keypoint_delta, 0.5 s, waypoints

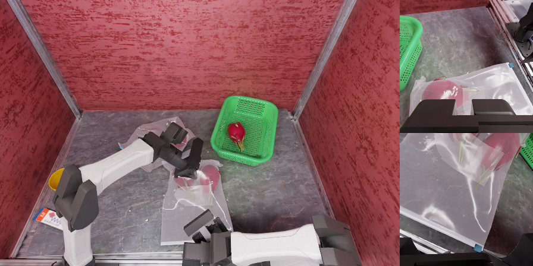R 78 828 204, -1 80 60, 81 -34 48, 52. L -15 761 414, 72 68 -14, -18 -1 -98, 0. Camera 886, 1 77 64, 100 -1 0

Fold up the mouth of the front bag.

R476497501510509497472464538 L501497531500508553488508553
